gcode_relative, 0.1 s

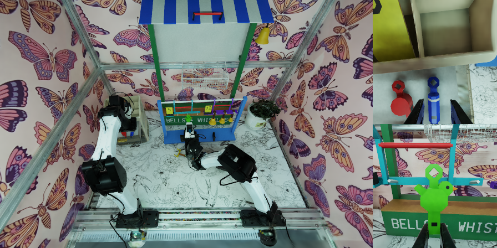R 453 50 188, 99 6 13, 6 -100 2, 11. L 404 365 233, 41 1 -91, 5 -100 1, 29. Camera -115 62 903, 63 0 -78, -1 -100 -1

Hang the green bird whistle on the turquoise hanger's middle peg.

T1 G91 G1 X-0.4 Y0.2 Z0.4 A0.0 B0.0 C0.0 S5.0
T2 G91 G1 X0.4 Y-0.3 Z0.0 A0.0 B0.0 C0.0 S28.9
